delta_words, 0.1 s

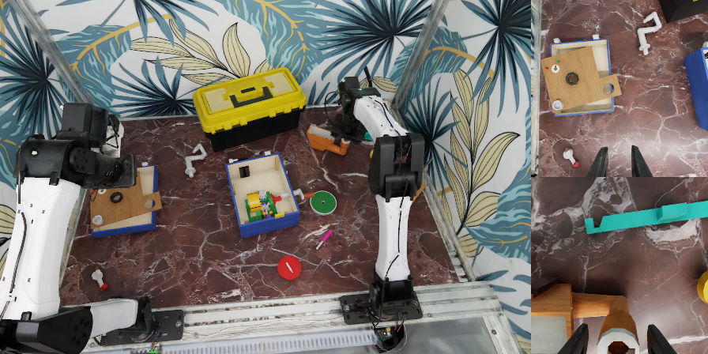R 257 805 676, 10 96 25, 90 2 -44, 50. L -323 578 387, -5 88 47, 100 1 8, 22. Camera 882, -1 84 55, 100 1 0

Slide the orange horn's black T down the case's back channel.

R left 1 down 5 near 3 tipnear 1 ccw 1 close 1 L right 0 tipaway 0 close 1
